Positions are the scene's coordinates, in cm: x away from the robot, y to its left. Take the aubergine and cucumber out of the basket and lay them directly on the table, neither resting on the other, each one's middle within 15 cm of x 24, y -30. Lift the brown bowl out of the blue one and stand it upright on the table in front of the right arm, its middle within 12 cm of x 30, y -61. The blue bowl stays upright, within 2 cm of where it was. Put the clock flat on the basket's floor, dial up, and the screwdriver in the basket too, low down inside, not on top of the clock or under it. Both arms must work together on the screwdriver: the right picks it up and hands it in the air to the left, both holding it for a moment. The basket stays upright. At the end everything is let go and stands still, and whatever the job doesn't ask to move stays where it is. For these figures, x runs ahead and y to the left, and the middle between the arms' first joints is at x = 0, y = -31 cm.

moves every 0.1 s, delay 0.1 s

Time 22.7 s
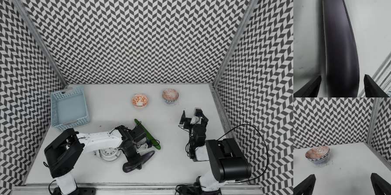C551 R565688374513510599599503487095 L486721314523595479545471416069

L502497499
L502497498
L502497498
L501497498
L501497498
L501497498
L502497499
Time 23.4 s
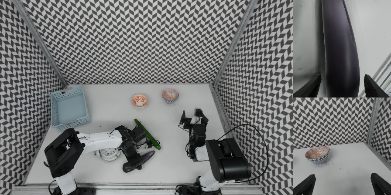C551 R565688374513510599599503487095 L486722314523595479545470416069

L501497500
L501497500
L501497500
L500498501
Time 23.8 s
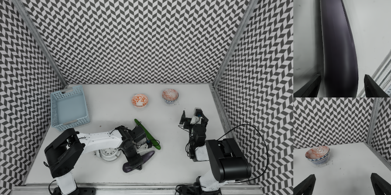C551 R565688374513510599599503487095 L486721313524595478545469416069

L500498501
L500498501
hold
hold
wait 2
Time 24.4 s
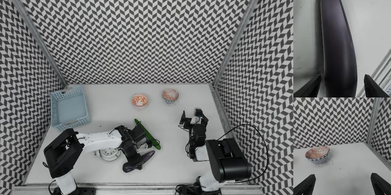C551 R565688374513510599599503487095 L486721313524594478545469416069

L490484504500495504500
L481468507500491508500
L475464507502482513500
L473467507505475516500
L467481505507465520506
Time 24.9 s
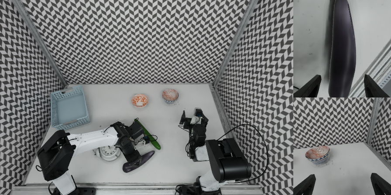C551 R565688374513510599599503487095 L482711316523596483557473422069

L462490507508457523506
L463494509511453522507
L462497509513451521505
L462498509515450518507
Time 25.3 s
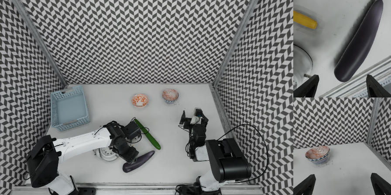C551 R565688374513510599599503487095 L474707317512599495584487447078

L462498511517449516500
L463496512520449513506
L463495513522449512500
L464494512524451510506
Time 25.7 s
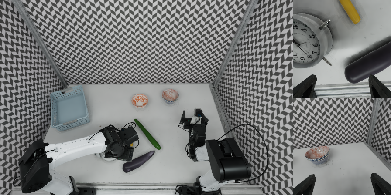C551 R565688374513510599599503487095 L464706318497599513600503496086

L463494512525452508500
L468495511523460506505
L473495510521466504500
L481496510517475503500
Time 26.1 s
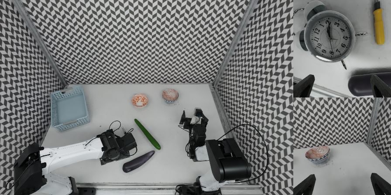C551 R565688374513510599599503487095 L457705320486595527593503537093

L485497509514482503500
L488497508510489504500
L491497506508494505500
L492497505506497505500
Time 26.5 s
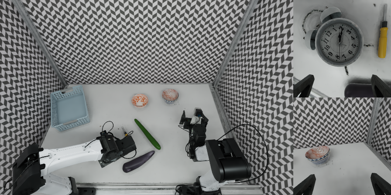C551 R565688374513510599599503487095 L455705321483593531587499550093

L493498504505499505500
L493498504504500505500
L493498503503500505500
L494499502502500505500
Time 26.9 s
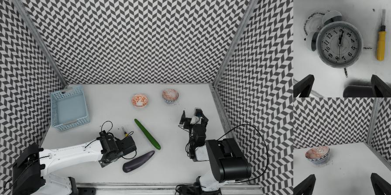C551 R565688374513510599599503487095 L455704322481592534586498552093

L496500500501500503500
L498501500
hold
L500502499
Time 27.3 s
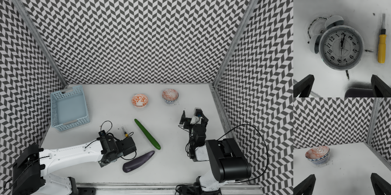C551 R565688374513510599599503487095 L454704322479591536586500552093

L500502499
hold
hold
hold
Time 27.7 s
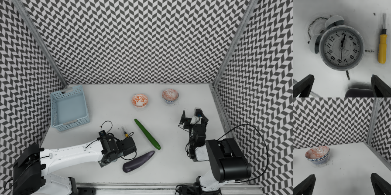C551 R565688374513510599599503487095 L454704322478591536586500552093

L500516507
L500531514501500498500
L498537516501500498500
L499532517501500497500
L503519515502500496500
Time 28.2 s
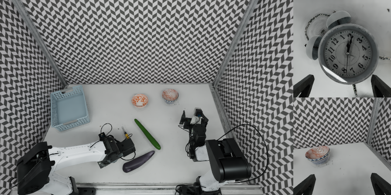C551 R565688374513510599599503487095 L450714323475591533585504553093

L503513512502500496500
L503508508502500497500
L502505507502500497500
L502503506
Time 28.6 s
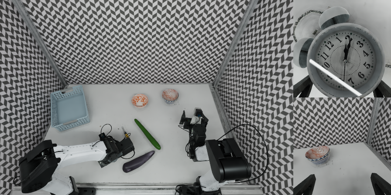C551 R565688374513510599599503487095 L449718325476591534584502554093

L502501506
L502500505
L502499505
L502499504
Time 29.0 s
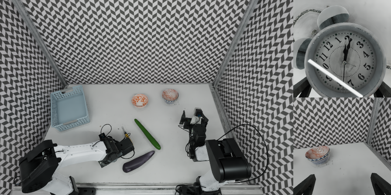C551 R565688374513510599599503487095 L449718326476591534584502554093

L502499504
L502499504
L502499503
L502499502
L501499501
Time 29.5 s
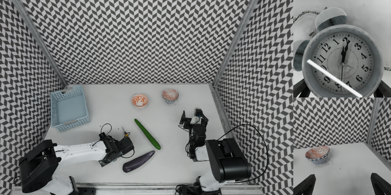C551 R565688374513510599599503487095 L450718326477591535584501554093

hold
L501500500500500500460
L501500500500500500460
L501499500500500500460
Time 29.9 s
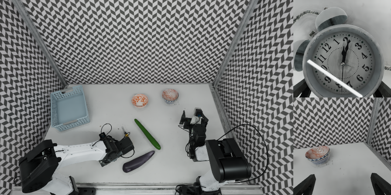C551 R565688374513510599599503487095 L450718326477591535584501554091

L501499501500500500460
L501500500500500500460
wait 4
L493478499499501503490
L485457497498502507490
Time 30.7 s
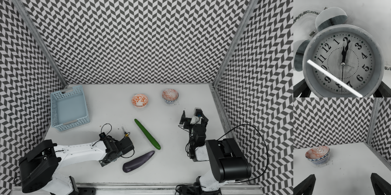C551 R565688374513510599599503487095 L450718326477591535584501553090

L485432498497505506490
L486416501497507504490
L486418516500514500490
L484429528502520498490
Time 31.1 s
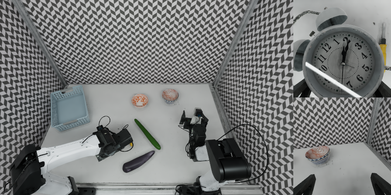C551 R565688374513510599599503487095 L450696330480591536587500549090

L470450543502527500490
L462463555503532501490
L454472563504535502490
L454473569507537501490
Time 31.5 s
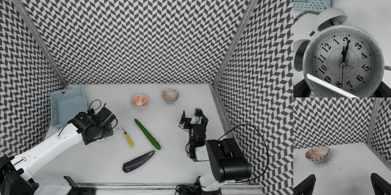C551 R565688374513510599599503487095 L433686344485592536594502534090

L455471572510538500490
L455470574512538500490
L455475569509538499490
L454477563507537499490
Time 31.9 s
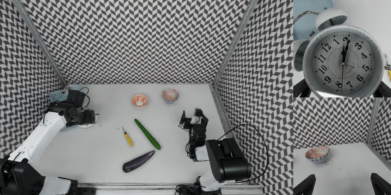C551 R565688374513510599599503487095 L414683359492593537599503514090

L455476563509536498490
L455475562510535498490
L455474563512534498490
L454474564513533498490
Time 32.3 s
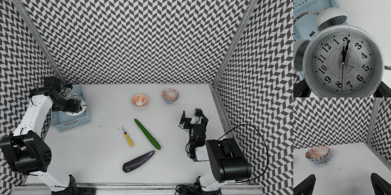C551 R565688374513510599599503487095 L392681377501593536599503490090

L456487566516528499490
L459500565517524500490
L472521554516518499490
L481533548516514499490
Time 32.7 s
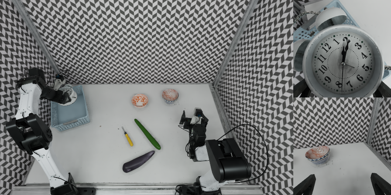C551 R565688374513510599599503487095 L373684395507591541595506471090

L494542535513509499490
L502548528512505499490
L506542522510504497490
L506533520510503497490
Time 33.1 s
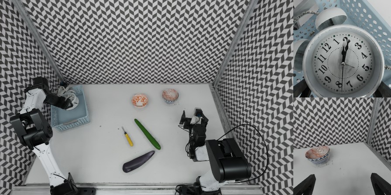C551 R565688374513510599599503487095 L369705398510592538594504466090

L504517522511503497490
L505507521511503498490
L505501519510503497490
L506501515508502497490
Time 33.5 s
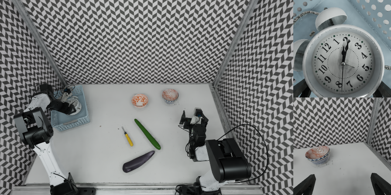C551 R565688374513510599599503487095 L369716398510592537594503466090

L507502508505502496490
L508503503502502496490
L508500504502502496514
L508500504503502496506
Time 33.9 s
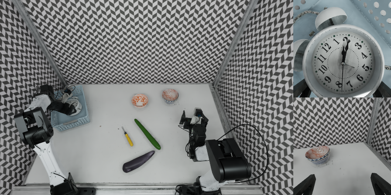C551 R565688374513510599599503487095 L369717398511592537594503466090

L508500504503502496505
L508500505503502496500
L508500505503502496500
L508500505503502496500
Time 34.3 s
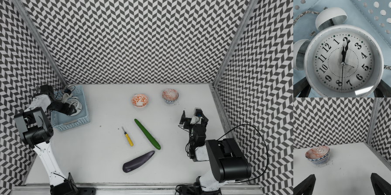C551 R565688374513510599599503487095 L369717398511592537594503466094

L508500504502502496500
L506500503502501497500
L505501502501501497500
L505501502
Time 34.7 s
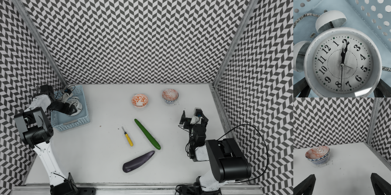C551 R565688374513510599599503487095 L370717399512591539594502465094

L504500501
L502501500
hold
hold
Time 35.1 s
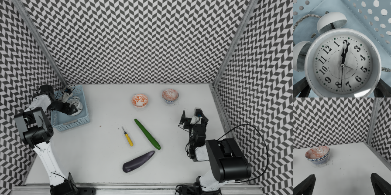C551 R565688374513510599599503487095 L371717399514591539593501465094

hold
R492521491484504497500 L502487486497501498500
R485541482468509494500 L503473473495502496500
R463546471456507488489 L505456460495502497500
R451546464449505483489 L506439453498501500500
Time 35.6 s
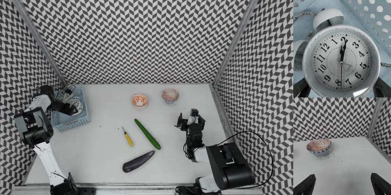C551 R559692372513523596599499487093 L373716396517592536593497463094

R438543459446498483486 L503437459502500503500
R431542454444494484491 L501446467504499504500
R425536452443491486487 L498468482503499504500
R424532450443490486492 L495487492501498503500
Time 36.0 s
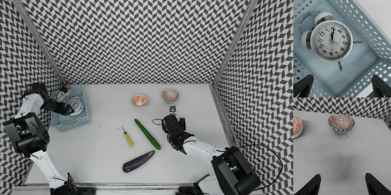C551 R529697367507562578599484503073 L376699386517591538593498463094

R429530447444488486488 L494494496500498503500
R435529444444486486492 L493495496500498503500
R441526444445484487488 L493495496500498503500
R440521446446482489492 L493494496501498503500
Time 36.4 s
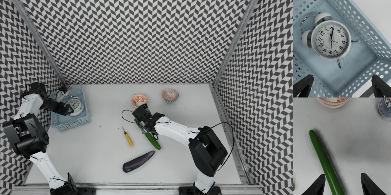C551 R501701362503588548595482526060 L376699386517591538593498463094

R441516458455484493489 L493495496500498503500
R442513469463485496493 L494495496500498503500
R457510479473489497493 L493494497501498503500
R470508484480492498500 L494494497501498503500
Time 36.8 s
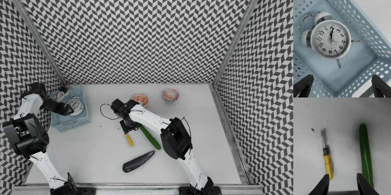C551 R475705359498599516589495545047 L376699386517591538593498463094

R493507481485495495500 L494494497501499503500
R505505480488497494500 L496493499
R511505480490497494500 L497495501
R509505483492498494500 L499498501
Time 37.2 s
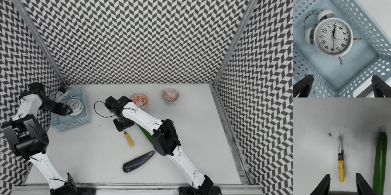C551 R468706358496600507587500549044 L374698385515591538593500464094

R507506487494498495500
R506505488495498496500
R506506490495498496500
R504505492496499497500
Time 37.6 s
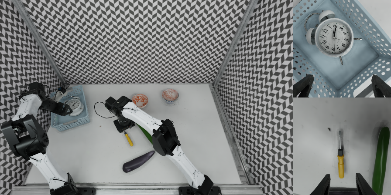C551 R469706356498600503587500550044 L374697385514591539593501464094

R503505495497499498500
R501502498
R500498501
R499497501
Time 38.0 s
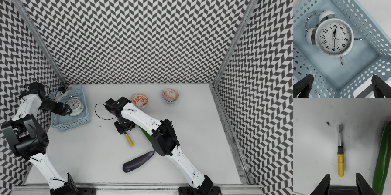C551 R470708355501600500586499551044 L374697385514591539593501464094

R499497502
R499497502
R499498502
hold
hold
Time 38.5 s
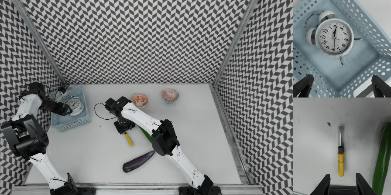C551 R470707355500600500586500551044 L374697385514591539593501464094

hold
R492510501503502503500 L525495490497497485500
R484521502505503506500 L549490479495494471500
R489535500504503504500 L571482467492491458488
R493534501503502503500 L585474458490490450488
R495520504504502503500 L587467460491490448485
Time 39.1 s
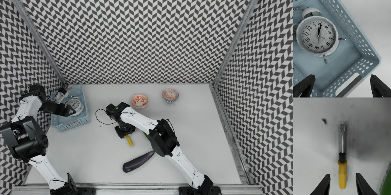C551 R470721352503600498586498551044 L387695378536586537592473471083

R497512506503502503500 L588465464491491447491
R499507504502502502500 L586465466489492446487
R502507502 L584465466487493446491
R501502502 L581465466485495446486
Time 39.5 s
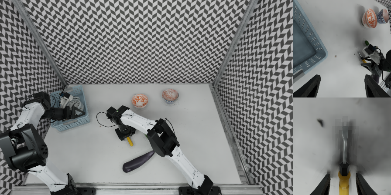C551 R469723353502600499586499551044 L412687367569563535571432483067

R501498502 L579463467485497447491
R501498502 L571468467485500454489
R501498502 L564474466486502461493
R501498502 L548481473488503470493
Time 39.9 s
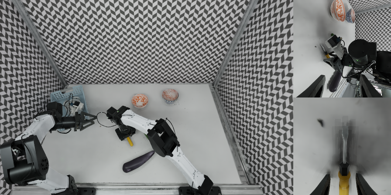C551 R469723353501600499586499551044 L433682356588537531540408496053

R501498502 L536486479490502477500
R501498502 L519487492494501485500
R501498502 L510489498497501490500
R501498502 L505489502500502494500
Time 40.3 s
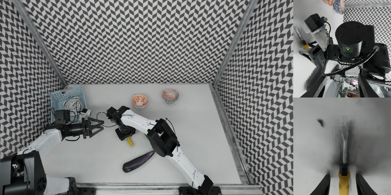C551 R469723353501600499586499551044 L444680349593522528522402504049

R501498502 L504493499499502495500
R501498501 L504496497499503496500
L504497496499503497500
L504499496499502497500
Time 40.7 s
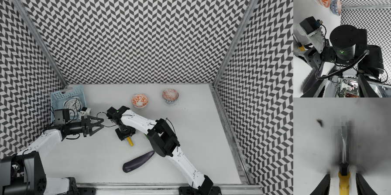C551 R469723353501600499587499550044 L444678350594519528519402504049

L503500497
L501501498
hold
hold
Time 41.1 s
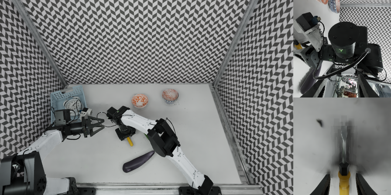C551 R469723353501600499587499550044 L445678349595517527516401505049

hold
hold
R500498500501499500460
R500498500501499500460
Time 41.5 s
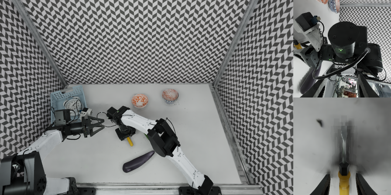C551 R469723353501600499587500550034 L445678349595517527516401505049

R500499500500500500477
R500499501500500500486
R500498501500500500486
R500499501501499500486
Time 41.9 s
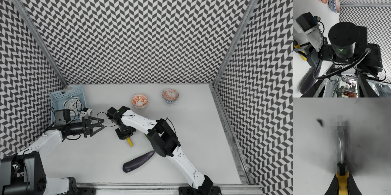C551 R469723353501600499587500550015 L445678349595517527516401505049

R500479498498499502490
R500459494495499505490
R489443501492503518490
R479435509491507531490
R478433516487509541490 L514501512501497500500
R478436519484510546490 L527502522501494500500
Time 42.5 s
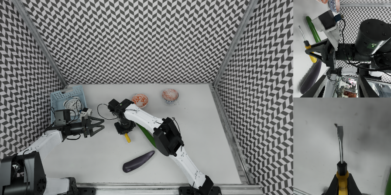C551 R467708354484599495587517546015 L445678349595517527516401505049

R479441518481509548490 L535507518500496501500
R480444517479507548490 L532506514500498501500
R483453515481505542490 L517501513501497501500
R486459515484504536490 L506498511501497500500
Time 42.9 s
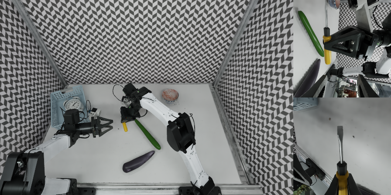C551 R466691363444581486577558528015 L456681350596517524517401505049

R488469509488501527490 L499497511501496500500
R489475506491500522490 L498498509501497501500
R490482502494499516490 L498500508
R491488500496498511490 L499501508
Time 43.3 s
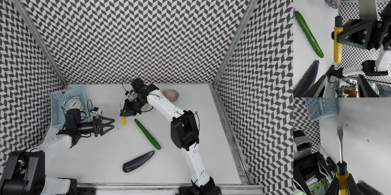C551 R465684367426565481563576516015 L458680350596516524516401504049

R493490499498498508490 L499501507
R495492500499498506490 L499501507
R495493501499499506490 L499500507
R495493501499499506490 L499500506
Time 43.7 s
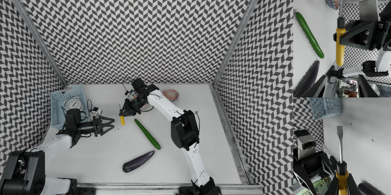C551 R464683366424562479560579515015 L457680351595517525517401504049

R496494502500499505490 L500499505
R498497501500499503490 L500500502
hold
hold
